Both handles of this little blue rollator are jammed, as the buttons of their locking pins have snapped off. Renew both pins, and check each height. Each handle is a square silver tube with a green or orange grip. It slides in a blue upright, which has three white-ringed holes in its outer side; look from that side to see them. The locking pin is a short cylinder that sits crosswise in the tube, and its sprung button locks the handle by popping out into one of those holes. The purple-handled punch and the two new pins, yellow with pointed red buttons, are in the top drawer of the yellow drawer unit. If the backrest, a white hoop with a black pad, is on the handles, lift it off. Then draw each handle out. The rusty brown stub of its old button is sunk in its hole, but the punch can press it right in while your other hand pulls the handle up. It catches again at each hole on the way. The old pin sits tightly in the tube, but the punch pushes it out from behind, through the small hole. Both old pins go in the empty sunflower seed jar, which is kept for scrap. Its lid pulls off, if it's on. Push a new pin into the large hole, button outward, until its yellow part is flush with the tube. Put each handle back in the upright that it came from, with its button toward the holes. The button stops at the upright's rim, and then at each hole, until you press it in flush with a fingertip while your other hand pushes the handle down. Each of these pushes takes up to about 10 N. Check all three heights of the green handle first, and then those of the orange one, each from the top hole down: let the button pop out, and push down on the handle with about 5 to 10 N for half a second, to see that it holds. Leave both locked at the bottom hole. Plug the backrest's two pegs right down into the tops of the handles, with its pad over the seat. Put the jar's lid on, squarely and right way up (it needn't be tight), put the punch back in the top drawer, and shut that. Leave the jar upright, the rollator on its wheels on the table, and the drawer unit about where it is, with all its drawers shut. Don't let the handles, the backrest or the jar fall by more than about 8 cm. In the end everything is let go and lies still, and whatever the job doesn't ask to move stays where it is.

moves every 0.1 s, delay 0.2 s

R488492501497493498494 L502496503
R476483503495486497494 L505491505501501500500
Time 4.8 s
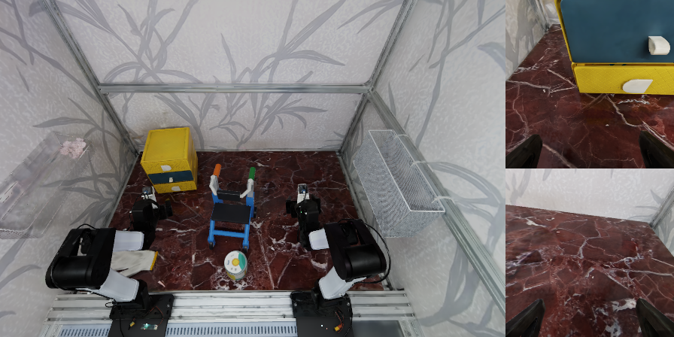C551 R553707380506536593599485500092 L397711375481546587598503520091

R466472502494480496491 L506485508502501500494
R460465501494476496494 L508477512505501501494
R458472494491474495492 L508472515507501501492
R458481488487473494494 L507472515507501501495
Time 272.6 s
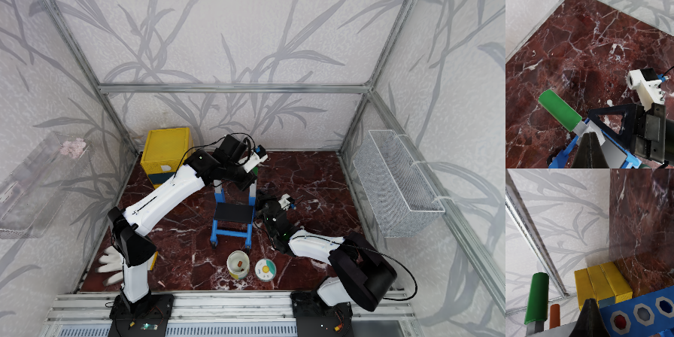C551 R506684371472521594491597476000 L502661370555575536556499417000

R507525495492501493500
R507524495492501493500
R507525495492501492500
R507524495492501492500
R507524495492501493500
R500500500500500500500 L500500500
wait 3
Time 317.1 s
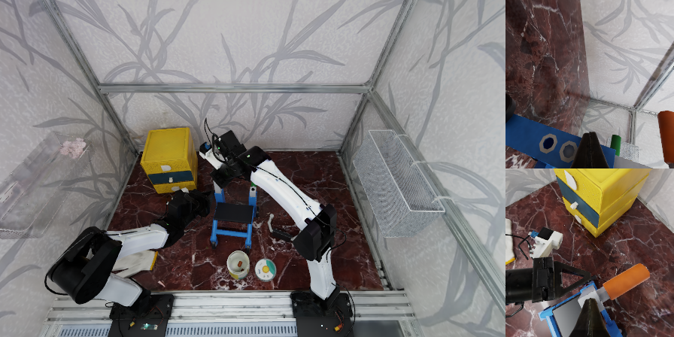C551 R467661372447577536557501582000 L460692375543529585504405531000

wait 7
L501501500
L502501500
L504501500
L505500500
L505501500
L506502500
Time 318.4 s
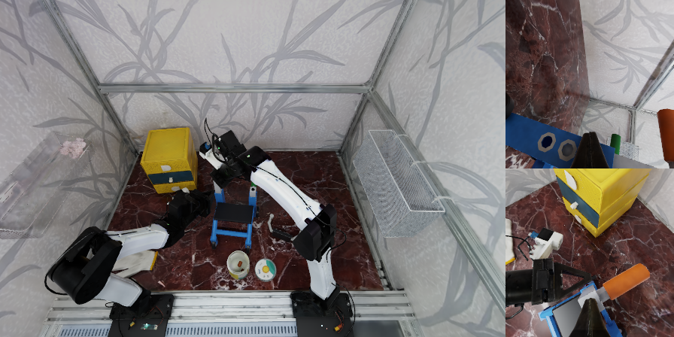C551 R467661372447577536557501582000 L461691375543529585504405531000

L508502500
L510502499
R500500501 L512501498499503498500
L515501497499505498500
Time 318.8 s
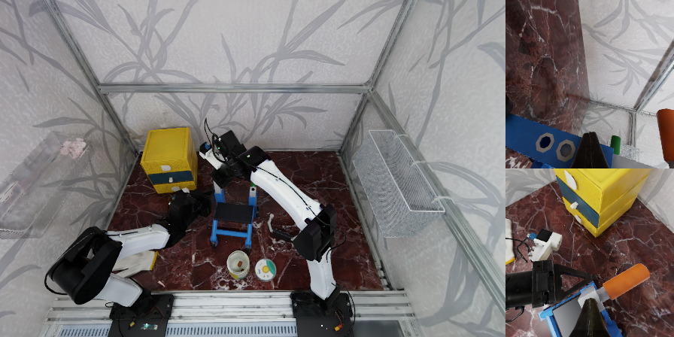C551 R467661372447577536557501582000 L461691375541529586504405530000

R499501501 L513502497499506498500
R498502502501501501500 L513502497499507498500
R499505501 L513502497499506498500
R500507501 L513501497499506498500
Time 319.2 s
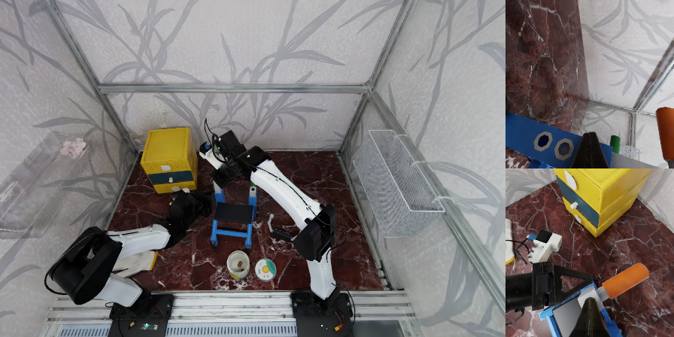C551 R467661372447577536557501582000 L462691375541529587504405530000

R502506500500501500500 L513502497499506498500
R503504499499501499500 L513502497499506498500
R504508498 L512501497499506498500
R504512498498501497500 L512501497499506498500
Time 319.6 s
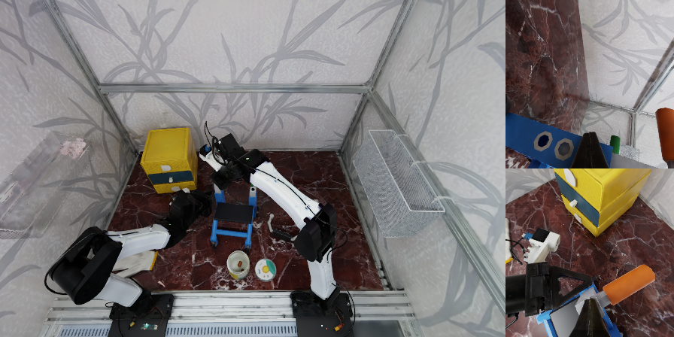C551 R466664372447577536556501583000 L462691375540529587504405530000

R503513498498501498500 L509501496499506499500
R502515500499501499500 L507502496499506499500
R502516499 L495501498499505500500
R502515499500501499500 L483500500499504500500
